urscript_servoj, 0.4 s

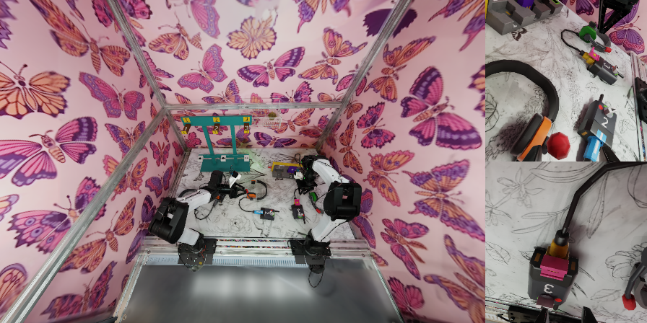R joints -1 104 82 -84 -3 -14, 269 -300 106, -25 7 -96, 20 -97 -12, 23. L joints -21 86 38 8 56 2, 271 54 133, 12 -93 -35, -81 -30 51, 41. Camera -107 35 872, 63 3 -78, 2 -100 -2
servoj([-0.0184, 1.8093, 1.4381, -1.4644, -0.0526, -0.2434]) # right
rq_move(191) # right
servoj([-0.3598, 1.5039, 0.6687, 0.1425, 0.9751, 0.0269]) # left
rq_move(141) # left

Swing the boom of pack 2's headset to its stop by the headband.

servoj([-0.0244, 1.8228, 1.4532, -1.4885, -0.0517, 0.0521]) # right
rq_move(189) # right
servoj([-0.4069, 1.5743, 0.6448, 0.2824, 0.9324, -0.0555]) # left
rq_move(137) # left
